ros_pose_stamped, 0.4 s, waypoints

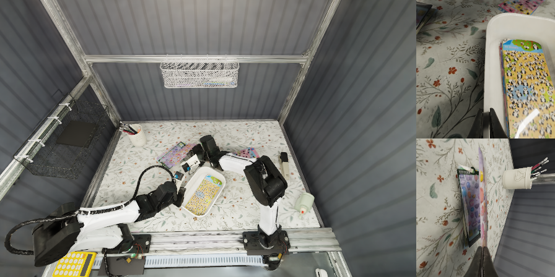R 390 44 117, 43 73 -53, 41 37 84, 3. L 215 68 66, 61 -46 -65, -53 -84 10, 6. Camera -126 -47 876, 64 -1 -77, -2 -100 0
right_pose: {position: {x: 0.3899, y: 0.0444, z: 0.1172}, orientation: {x: 0.298, y: 0.823, z: 0.476, w: 0.088}}
right_gripper: {position: 0.0031}
left_pose: {position: {x: 0.2154, y: 0.0675, z: 0.0660}, orientation: {x: 0.879, y: -0.231, z: 0.386, w: 0.160}}
left_gripper: {position: 0.0063}

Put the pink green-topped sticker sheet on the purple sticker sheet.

right_pose: {position: {x: 0.4226, y: 0.0951, z: 0.0996}, orientation: {x: 0.283, y: 0.812, z: 0.500, w: 0.104}}
right_gripper: {position: 0.0000}
left_pose: {position: {x: 0.2153, y: 0.0677, z: 0.0658}, orientation: {x: 0.879, y: -0.230, z: 0.386, w: 0.159}}
left_gripper: {position: 0.0000}
